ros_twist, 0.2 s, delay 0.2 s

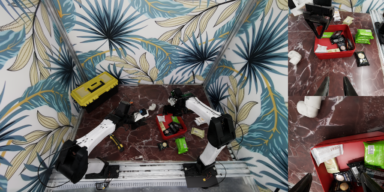R 340 -139 109, 10 30 -95, 5 -95 -30, 80. L 251 42 173, 12 -83 -55, -99 -16 2, 22. Camera -109 70 895, 62 -3 -78, -2 -100 2

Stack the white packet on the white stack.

right_twist: {linear: {x: 0.000, y: 0.015, z: -0.030}, angular: {x: 0.04, y: -0.04, z: 0.21}}
right_gripper: {position: 0.081}
left_twist: {linear: {x: 0.000, y: 0.000, z: 0.000}, angular: {x: 0.00, y: 0.00, z: 0.00}}
left_gripper: {position: 0.022}
